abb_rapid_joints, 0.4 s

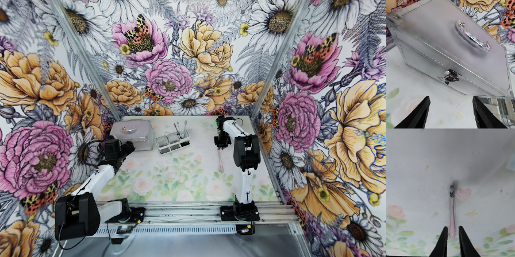R joints 9 119 96 -70 -1 6, 378 -246 76, -6 0 -100, 3 -100 0, 18. L joints 8 66 34 -4 0 -31, 345 346 147, 80 9 -59, 40 -81 43, 65. Camera -149 -51 902, 65 -1 -76, -1 -100 0
T_ROB_R: MoveAbsJ [8.6,119.5,95.7,-69.6,-0.9,6.4], vmax, fine, tool0;
T_ROB_R: g_MoveTo 18.2;
T_ROB_L: MoveAbsJ [7.6,66.3,33.7,-3.5,0.4,-30.7], vmax, fine, tool0;
T_ROB_L: g_MoveTo 65.3;

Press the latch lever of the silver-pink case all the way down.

T_ROB_R: g_MoveTo 18.1;
T_ROB_L: MoveAbsJ [11.1,63.4,29.3,1.7,5.0,-7.1], vmax, fine, tool0;
T_ROB_L: g_MoveTo 65.5;
